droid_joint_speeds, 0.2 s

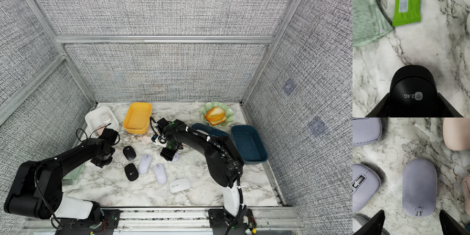R joints 42 116 91 -60 -5 -21, 290 -25 63, 1 11 -99, 89 -45 -4, 74. L joints -7 88 46 -40 -28 -74, 273 349 44, 18 45 -87, 93 -37 1, 60. Camera -59 -53 797, 64 0 -77, 0 -100 0

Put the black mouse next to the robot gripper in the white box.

[0.00, 0.00, -0.01, 0.02, 0.01, -0.01, 0.20, 0.48, 0.56, 1.44, -0.58, 0.08, 0.57, 0.62]
